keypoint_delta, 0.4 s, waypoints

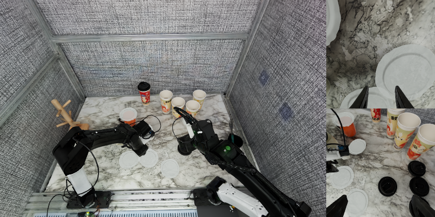R 104 640 389, -33 65 68, 90 -1 44, 93. L -140 833 408, 11 99 10, 71 -1 -70, 39. Camera 874, -1 75 66, 100 2 0

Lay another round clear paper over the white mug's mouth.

R500500500496500498504500502 L502521502503500496496500503
